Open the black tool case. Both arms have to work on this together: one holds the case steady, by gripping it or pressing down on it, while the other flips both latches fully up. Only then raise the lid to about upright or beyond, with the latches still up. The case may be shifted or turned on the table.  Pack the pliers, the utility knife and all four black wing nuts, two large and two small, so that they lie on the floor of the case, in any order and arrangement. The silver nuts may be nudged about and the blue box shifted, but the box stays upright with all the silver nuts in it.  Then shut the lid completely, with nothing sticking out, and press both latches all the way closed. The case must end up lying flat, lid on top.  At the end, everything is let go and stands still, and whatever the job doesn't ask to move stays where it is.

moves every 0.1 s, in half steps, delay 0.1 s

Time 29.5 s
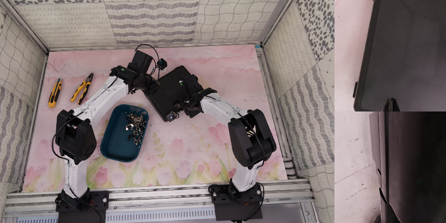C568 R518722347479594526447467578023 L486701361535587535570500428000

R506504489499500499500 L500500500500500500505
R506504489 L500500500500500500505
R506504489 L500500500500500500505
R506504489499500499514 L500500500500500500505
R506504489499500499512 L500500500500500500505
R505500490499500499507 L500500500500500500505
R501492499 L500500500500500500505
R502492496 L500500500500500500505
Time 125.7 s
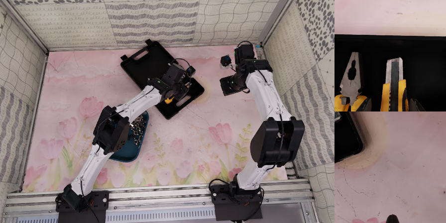C568 R561695357490596524596503529000 L519719372541578547567509426041

L509400474
L501420477
L494438484
L488458489
L486462493
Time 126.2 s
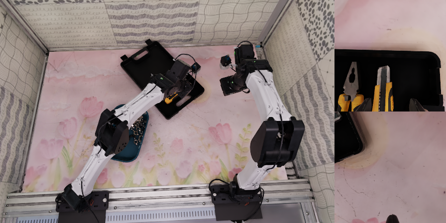C568 R561695357490596524596503529000 L521712369541579545567508426041

L489456496
L492454499
L493454501506498498500
L496458504504498496500
L498472504
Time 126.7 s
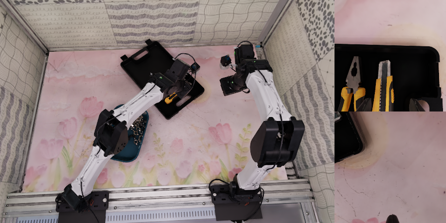C568 R561695357490596524596503529000 L520709368540580546567509426041

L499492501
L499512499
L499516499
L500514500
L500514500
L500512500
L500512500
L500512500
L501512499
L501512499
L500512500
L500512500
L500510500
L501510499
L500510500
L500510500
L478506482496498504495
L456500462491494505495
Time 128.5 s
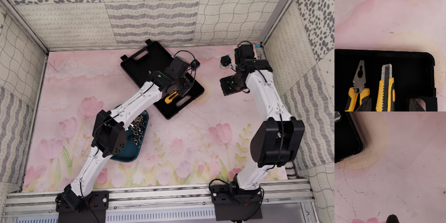C568 R561695357490596524596503529000 L520706368541579547567509427039

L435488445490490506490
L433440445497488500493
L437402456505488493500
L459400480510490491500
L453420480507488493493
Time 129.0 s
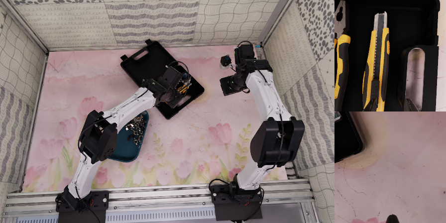C568 R561695357490596524596503529000 L507709355533586538570505429030

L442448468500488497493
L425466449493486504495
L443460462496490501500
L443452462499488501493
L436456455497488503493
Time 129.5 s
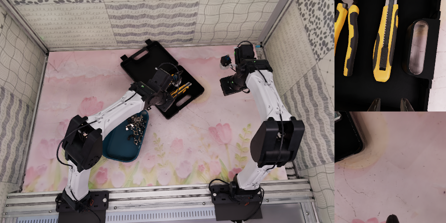C568 R561695357490596524596503529000 L498706348529588537574503433020

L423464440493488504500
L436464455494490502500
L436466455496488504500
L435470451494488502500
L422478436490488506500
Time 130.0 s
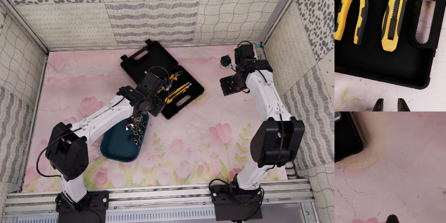C568 R561695357490596524596503529000 L487704339525591533578502437017

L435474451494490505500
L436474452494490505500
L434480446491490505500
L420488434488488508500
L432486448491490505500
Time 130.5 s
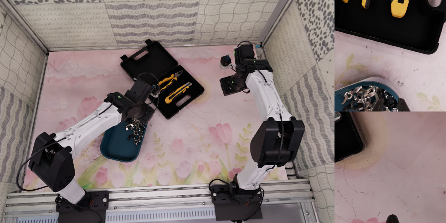C568 R561695357490596524596503529000 L477703331520593529581501441017

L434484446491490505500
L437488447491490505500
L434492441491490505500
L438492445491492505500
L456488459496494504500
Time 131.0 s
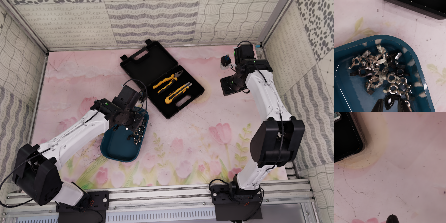C568 R561695357490596524596503529000 L464704321515596524585500447017

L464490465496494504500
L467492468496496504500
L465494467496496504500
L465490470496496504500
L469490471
